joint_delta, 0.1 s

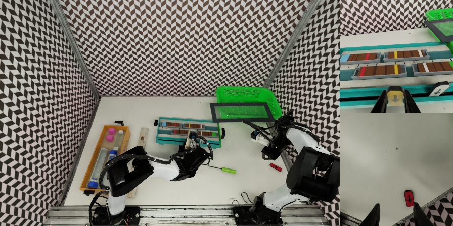R joints -24 89 62 -60 0 -67, 251 -411 92, 3 -2 -100, 69 -73 4, 40. L joints -64 106 52 22 -53 -24, 313 -25 127, 94 -10 -32, -12 -99 -5, 21. Camera -129 80 883, 63 -1 -77, -1 -100 1

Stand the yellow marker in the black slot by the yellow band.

R478545520488582414501 L505501504544491511489
